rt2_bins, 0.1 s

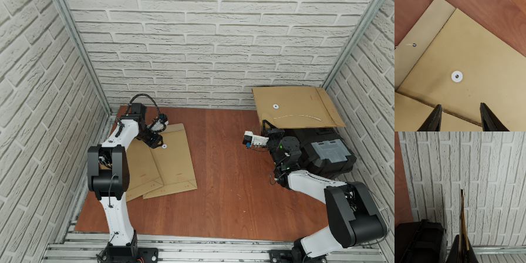R 454 -210 241, 99 15 3, -3 1 100, 4. L 464 254 93, 33 -32 -89, -67 -74 2, 48. Camera -120 70 889, 63 0 -78, 1 -100 1

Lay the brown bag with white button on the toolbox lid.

0 129 119 126 128 129 126 255 128 130 122 128 128 123 125
